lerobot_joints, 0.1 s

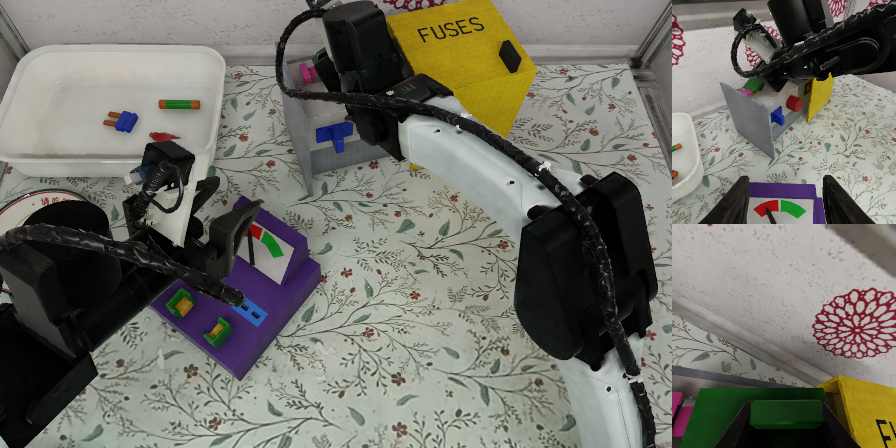R joints 30 133 115 -9 24 -16, 594 -24 193, 92 7 -39, 25 -86 44, 40. L joints -30 57 38 2 4 1, 299 113 251, 79 -55 -27, -58 -82 0, 49. Camera 15 5 708, 49 -1 -87, -1 -100 0
{"right_j1.pos": 30.5, "right_j2.pos": 133.4, "right_j3.pos": 114.8, "right_j4.pos": -9.1, "right_j5.pos": 24.4, "right_j6.pos": -16.2, "right_grip.pos": 42, "left_j1.pos": -29.8, "left_j2.pos": 57.1, "left_j3.pos": 38.2, "left_j4.pos": 2.3, "left_j5.pos": 4.1, "left_j6.pos": 1.0, "left_grip.pos": 52}

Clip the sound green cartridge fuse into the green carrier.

{"right_j1.pos": 31.3, "right_j2.pos": 133.2, "right_j3.pos": 114.7, "right_j4.pos": -9.0, "right_j5.pos": 24.0, "right_j6.pos": -16.4, "right_grip.pos": 0, "left_j1.pos": -29.8, "left_j2.pos": 57.1, "left_j3.pos": 38.2, "left_j4.pos": 2.3, "left_j5.pos": 4.1, "left_j6.pos": 1.0, "left_grip.pos": 53}
